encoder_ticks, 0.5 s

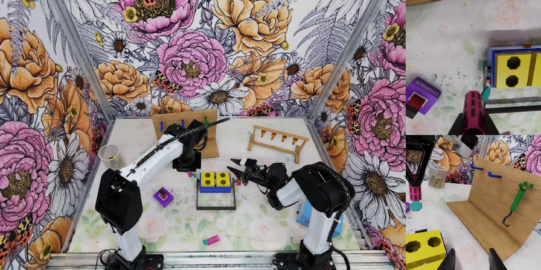R joints 20 110 27 83 -39 -14, 339 -60 137, 49 87 0, 84 -48 26, 33. L joints -32 102 91 -71 -1 -30, 303 113 156, 13 -5 -99, -4 -100 5, 19. Camera -134 67 880, 65 -1 -76, -1 -100 0
2278,3300,2357,2988,1600,1889,33,1680,3210,3088,1237,2040,1705,19

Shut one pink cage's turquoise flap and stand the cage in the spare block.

2278,3300,2357,2988,1600,1890,34,1674,3236,3084,1223,2022,1691,6
